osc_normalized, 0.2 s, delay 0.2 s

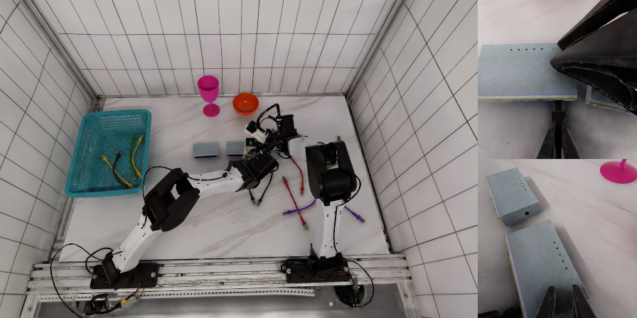R 462 -110 38, 34 73 -59, 91 -42 1, 15. L 389 -98 20, 70 0 -71, -3 -100 -3, 6. Camera -81 -39 915, 48 -2 -88, -3 -100 1

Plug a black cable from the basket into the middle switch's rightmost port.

[0.000, 0.000, 0.000, 0.000, 0.000, 0.000, 0.66, 0.000, 0.001, -0.004, 0.000, 0.000, 0.000, 1.00]
